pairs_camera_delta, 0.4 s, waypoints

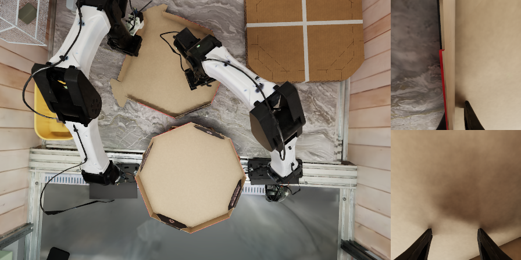R 24 -185 727, 1 3 100, 92 -38 0, 59. L -231 -291 731, 6 8 99, 93 37 -9, 14. Camera 739, 0 -2 -100

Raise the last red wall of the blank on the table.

R: position x=-2 y=+0 z=+12 rotation rx=-0.1 ry=+0.0 rz=+0.3 grip=+1 | L: position x=-8 y=-7 z=-11 rotation rx=+3.0 ry=-3.5 rz=-0.2 grip=-14
